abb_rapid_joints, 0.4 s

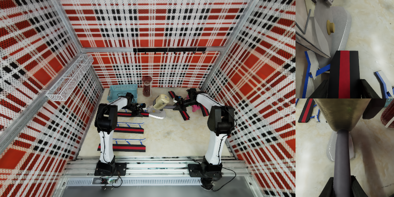R joints 2 123 97 -58 -51 -82, 427 -161 106, 5 78 -63, 100 -7 -1, 24. L joints -10 126 89 -47 44 81, 405 117 44, -4 -70 -71, -100 6 1, 49. Camera -43 58 798, 64 1 -77, 1 -100 0
T_ROB_R: MoveAbsJ [2.0,123.0,96.6,-58.0,-51.2,-82.4], vmax, fine, tool0;
T_ROB_R: g_MoveTo 23.8;
T_ROB_L: MoveAbsJ [-9.8,126.2,89.4,-47.2,44.3,81.3], vmax, fine, tool0;
T_ROB_L: g_MoveTo 49.2;

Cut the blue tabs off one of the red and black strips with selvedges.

T_ROB_R: MoveAbsJ [3.2,121.1,97.6,-57.4,-54.5,-81.2], vmax, fine, tool0;
T_ROB_R: g_MoveTo 0.0;
T_ROB_L: MoveAbsJ [-9.8,126.8,89.5,-47.0,44.3,81.3], vmax, fine, tool0;
T_ROB_L: g_MoveTo 38.4;
